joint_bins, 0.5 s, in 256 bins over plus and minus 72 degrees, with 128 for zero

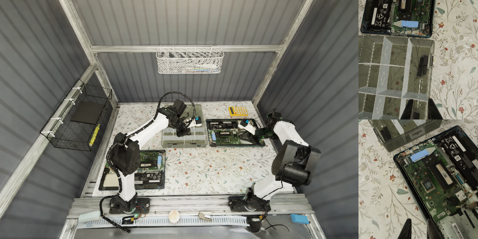R joints -23 93 69 -59 -39 -80, 323 -323 139, 32 56 -77, 87 -50 -1, 18. L joints -35 110 97 -51 21 45, 344 -10 167, 12 -53 -84, -99 -10 -7, 17. Camera -133 43 876, 63 0 -78, -1 -100 -1

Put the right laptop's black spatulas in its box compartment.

done
